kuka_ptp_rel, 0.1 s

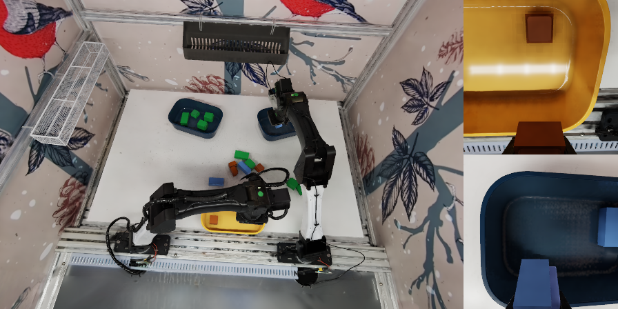R joints 13 132 129 -65 3 -11, 529 -200 127, 37 1 -93, 35 -93 12, 23. L joints -77 119 109 -79 0 -76, 93 -91 122, 0 -1 -100, -2 -100 1, 30. Camera -121 -16 978, 48 1 -88, 6 -100 2

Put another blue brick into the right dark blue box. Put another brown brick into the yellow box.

R: PTP_REL {A1 -0.02, A2 0.31, A3 0.68, A4 -0.47, A5 -0.06, A6 -0.02}
R: GRIP(0.0)
L: PTP_REL {A1 -0.05, A2 0.02, A3 0.07, A4 -0.09, A5 0.00, A6 0.13}
L: GRIP(0.0)
